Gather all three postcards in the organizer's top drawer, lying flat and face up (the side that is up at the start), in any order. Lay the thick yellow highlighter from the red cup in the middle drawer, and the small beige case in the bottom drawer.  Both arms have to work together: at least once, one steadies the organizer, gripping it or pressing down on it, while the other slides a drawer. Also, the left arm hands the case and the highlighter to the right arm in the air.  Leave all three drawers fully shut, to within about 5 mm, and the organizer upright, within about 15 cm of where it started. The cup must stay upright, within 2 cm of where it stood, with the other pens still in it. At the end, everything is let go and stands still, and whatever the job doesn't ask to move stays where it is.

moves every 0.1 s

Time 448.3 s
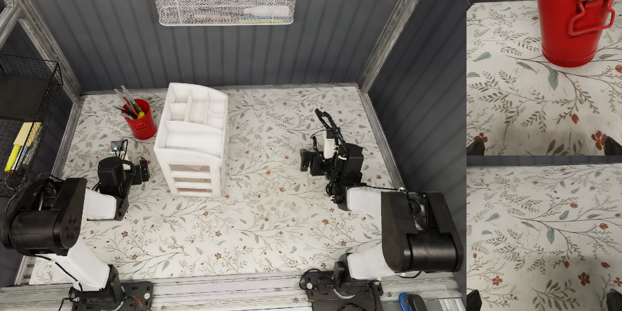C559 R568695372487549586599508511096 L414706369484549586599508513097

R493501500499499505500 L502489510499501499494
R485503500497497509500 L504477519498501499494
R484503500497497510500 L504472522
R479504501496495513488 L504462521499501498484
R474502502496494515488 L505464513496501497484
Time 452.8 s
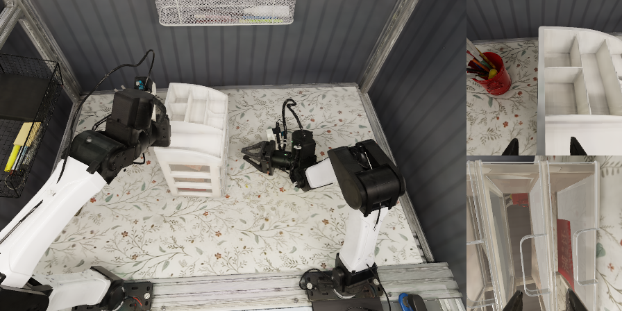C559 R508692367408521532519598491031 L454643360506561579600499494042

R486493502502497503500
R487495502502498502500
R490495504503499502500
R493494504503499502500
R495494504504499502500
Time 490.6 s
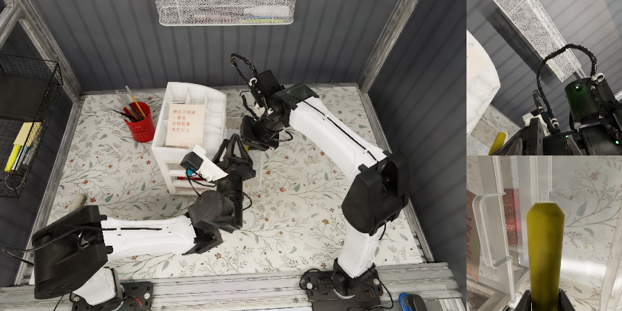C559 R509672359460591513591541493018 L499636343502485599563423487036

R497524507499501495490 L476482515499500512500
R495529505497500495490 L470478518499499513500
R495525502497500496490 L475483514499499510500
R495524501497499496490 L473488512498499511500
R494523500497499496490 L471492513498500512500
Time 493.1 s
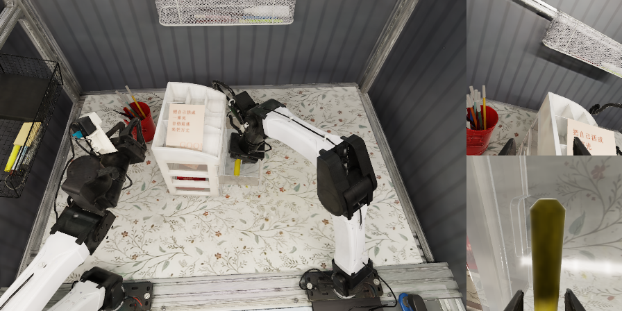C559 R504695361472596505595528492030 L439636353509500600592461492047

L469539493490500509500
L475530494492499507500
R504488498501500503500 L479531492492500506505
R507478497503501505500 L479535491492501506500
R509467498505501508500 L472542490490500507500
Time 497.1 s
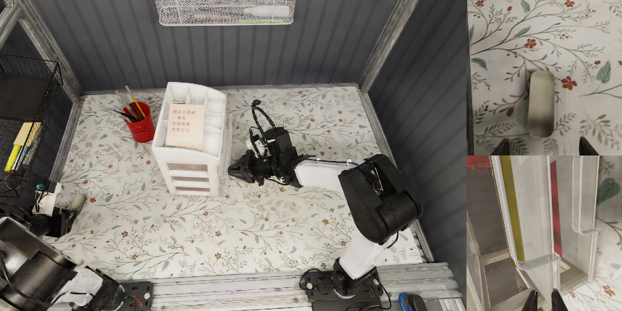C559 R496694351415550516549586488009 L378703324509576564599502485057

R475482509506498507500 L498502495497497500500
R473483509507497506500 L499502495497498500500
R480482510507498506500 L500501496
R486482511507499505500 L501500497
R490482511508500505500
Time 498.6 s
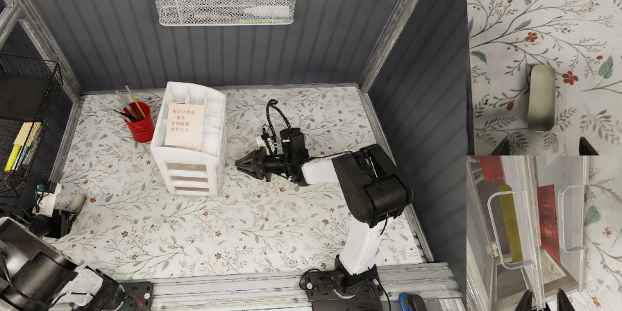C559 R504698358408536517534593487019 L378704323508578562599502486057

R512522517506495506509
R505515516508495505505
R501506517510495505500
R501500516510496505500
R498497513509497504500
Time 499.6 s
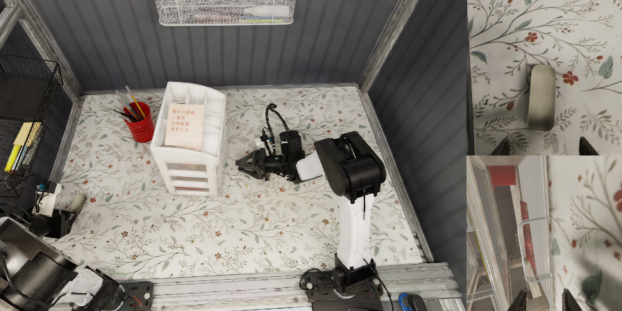C559 R504708365406532515531595491026 L378704323508578562599502486057

R490497507504499502500
R492496508504500502500
R496495507504500501500
R499495506504500501500
R499495506504500501500
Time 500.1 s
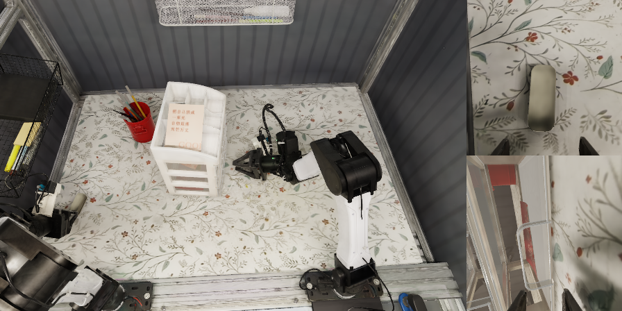C559 R501709365406532514531595491026 L378704323508578562599502486057

R499495506504500501500
R499495506504500501500
R500496504504500501500
R500498503
hold
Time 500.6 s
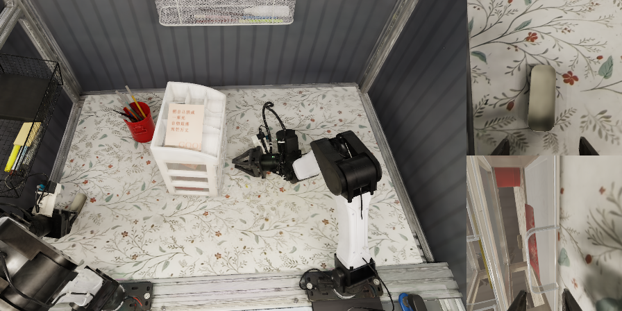C559 R501707366406530515530595494026 L378704323508578562599502486057

hold
hold
hold
hold
R494500500 L500508507
R488499500 L500516514
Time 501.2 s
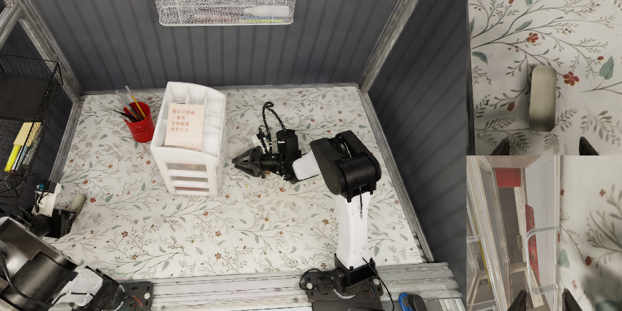C559 R501707367406530516530595494026 L378704323507578562599502486057

R483499501 L500522517
R480499500 L500525516
R480499501 L500525512
R482500502 L500525510
R488500502 L500520505
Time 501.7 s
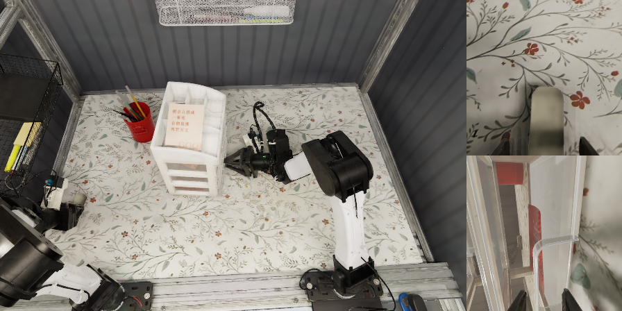C559 R493707367406530515530595497026 L378710331509577563599501485057

R494500501 L499515501
R495499501497501500481 L499510498499498501460
R493498500497500500481 L501510496498498500460
R493498500498500500484 L503511495498499499462
R495501498497500500500 L504511494497499499473
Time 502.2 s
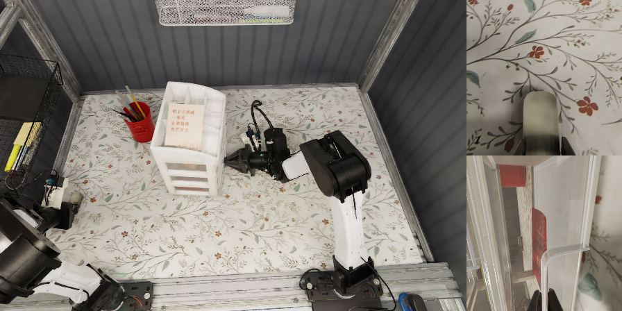C559 R492706368406529515529596497003 L377711332507576564599502486028

R496501497497500500500 L503510495497499499473
R496501497497500500500 L504510494497499499473
R496501497497500500500 L504510494497499499490
R496501497497500500498 L504510494497499499490
R496501497497500500498 L504510494497500499490
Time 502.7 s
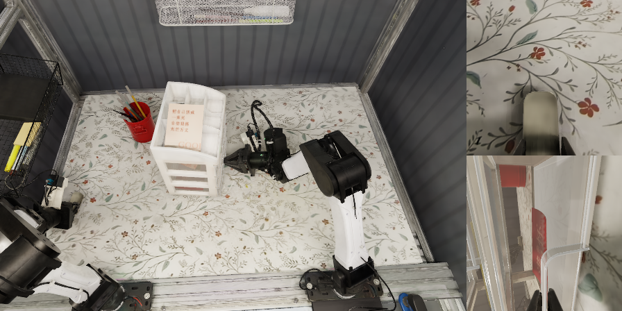C559 R492706368406529516529596497003 L377711332507576565599503486028

R505501493497498500498 L503502488496500499490
R514501490497496500498 L503494483496500499490
R528501487497496500498 L503485477496500499490
R541502484497496499498 L502477476
R551503481496496499498 L500472478
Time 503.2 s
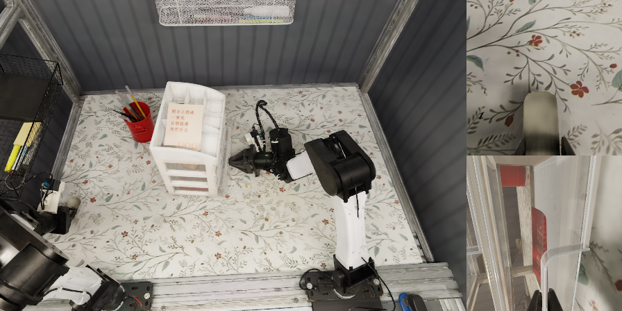C559 R498706367406529515529596497003 L377707326506578563599501488028

R553504480496496499498 L501471481
R537504482496496499498 L502479487
R537504481495496499498 L505487493500503499490
R540505480495497499498 L506493497501503498490
R532505480495497499498 L504493499502503499490
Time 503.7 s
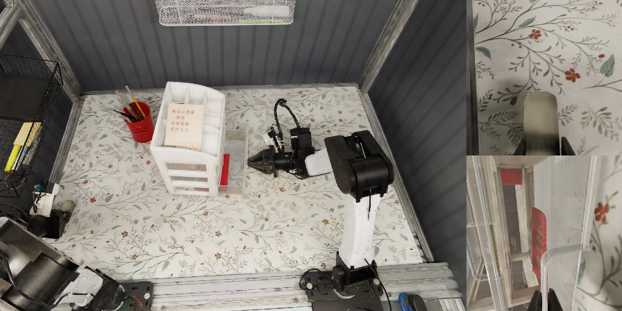C559 R513706366405529514529596498003 L378703322507579561599501488028

R536502485496499499498 L501492501502502500490
R539499491496502500498 L500492502502502500490
R532499492496502500498 L500492502
R521499492496501500498 L499493502
R512499493497501499498 L500496501
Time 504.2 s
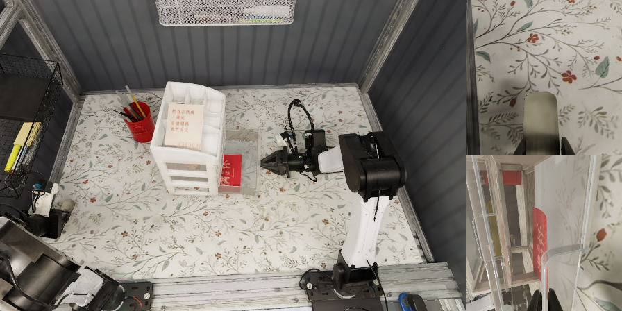C559 R522706366405529514528596497003 L378701322508578562599501486028

R508499494497501499522
R507499494497501499522
R507498494497501499516
R506496496
R504495498
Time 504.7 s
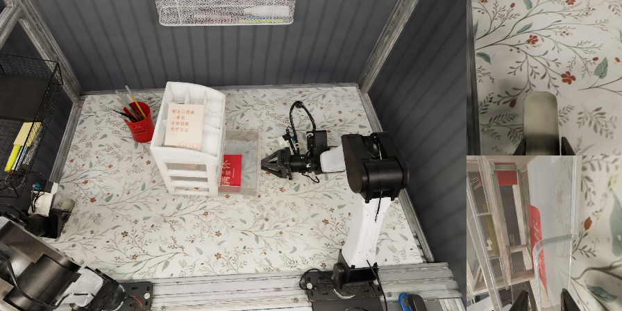C559 R523706364406531514530595493023 L378701322508578562599501486028

R502497498
hold
hold
R514495499
R529491499501501499500
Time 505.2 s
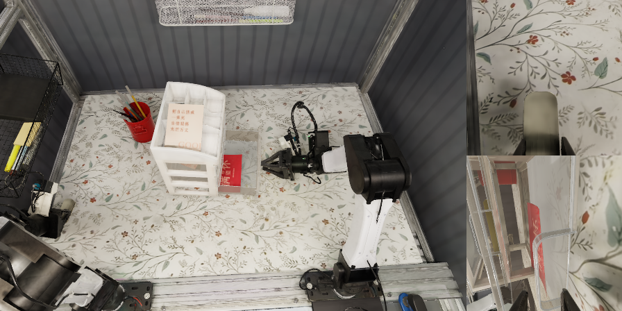C559 R526707364406532515531595493023 L378701322508578562599501486028

R527489499
R515475501502500497508
R501463500502499494508
R495454501501500491500
R495466503501501492500
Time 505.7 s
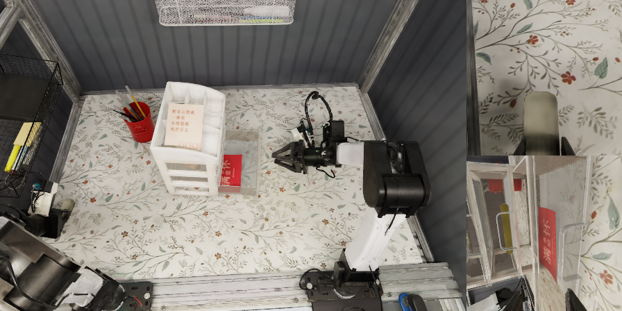C559 R533694365409537519537593497031 L378701322508578562599501486028

R489476503498501486510
R483485503494502480510
R475487504494503475515
R473485505496504473510
R474492504496505471513
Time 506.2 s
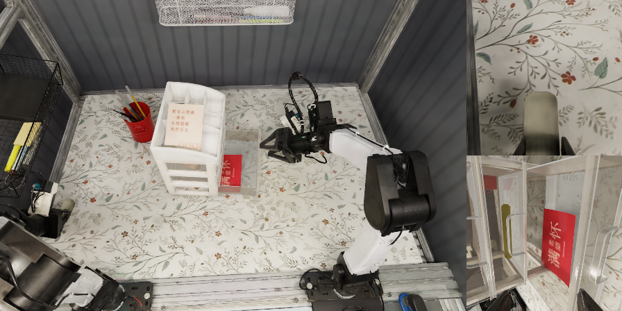C559 R523685366420557518558581499051 L378701322508578562599501486028

R476498503495507470508
R477502500495507470505
R477503497495508469500
R478510497495508471500
R481518498495508473500
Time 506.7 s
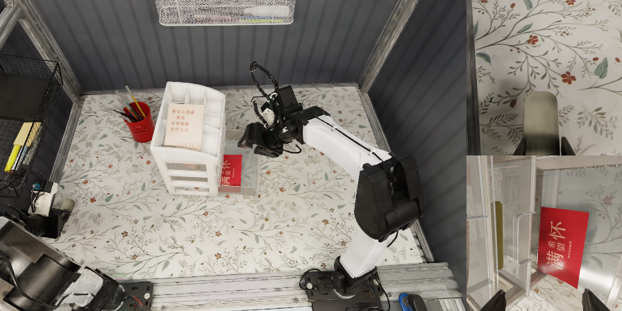C559 R511681364441578520580560501058 L378701322508578562599501486028

R487526498494509476500
R496525500495508482500
R499522502496507487500
R500519505496505490500
R497518505497504492500
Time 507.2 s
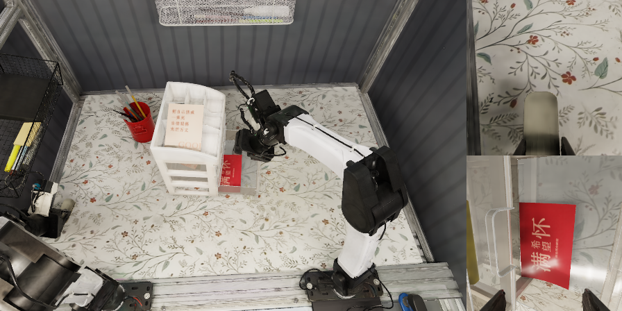C559 R508687362459589518591542496058 L378701322508578562599501486028

R494518504497503493500
R494517502497502494500
R493516503497502495500
R493515503497502495500
R493514503497502495500
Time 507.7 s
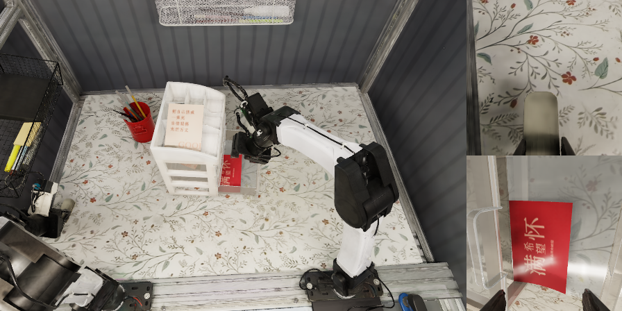C559 R507691361465592516593536495058 L378701322508578562599501486028

R494512503498502496500
R496510503498502497500
R497508503498503498500
R496508503498503498500
R496508504499503498500
R496508504499502498500
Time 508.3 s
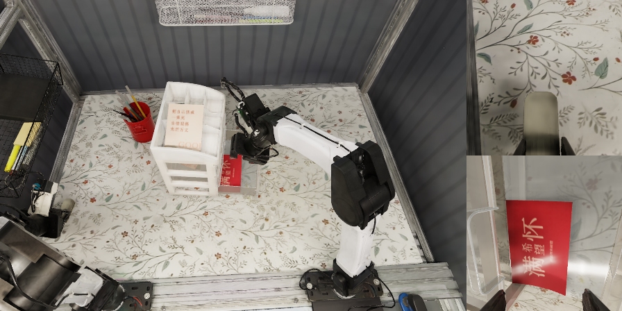C559 R507692361466593515594535494058 L378701322508578562599501486028

R497506503
R497503502
R499500502
hold
hold
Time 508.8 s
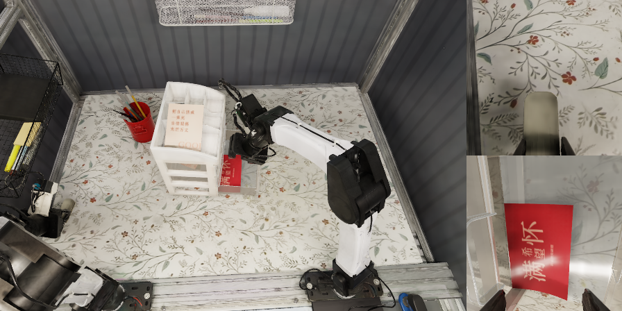C559 R506694362468594515594533493058 L378701322508578562599501486028

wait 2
R499513495498500499500 L510501505505499496490
R497525492496499498500 L521503510510498491490
R497536492494498499500 L535504516515497485490
R499543493493498499500 L546503520519497481490
R499538496495499500500 L547498524521496479490
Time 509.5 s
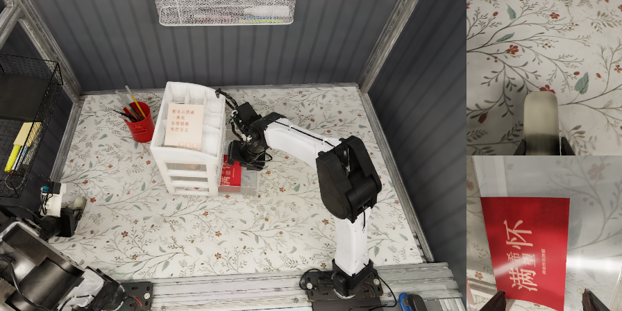C559 R505702360471595510595530492058 L385704325513571569599492489028

R498529498498499502500 L544494526523495479490
R496521500500499503500 L538489524521494477490
R495519500500499503500 L534485522519493476490
R494514500500499506500 L528479521516493475490
R493511498500499509500 L525477520514493474490
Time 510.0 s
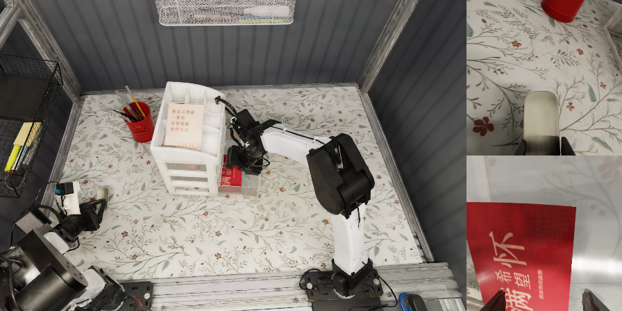C559 R504710361469595509594532492058 L402704333525550583593464494028

R493506497500499511500 L521473520512491473490
R492502498500499513500 L518472521510490473490
R492500497500499513500 L516467524509488473490
R492500497500499514500 L512461527508486474490
R495501496500499510500 L509458527509485476490
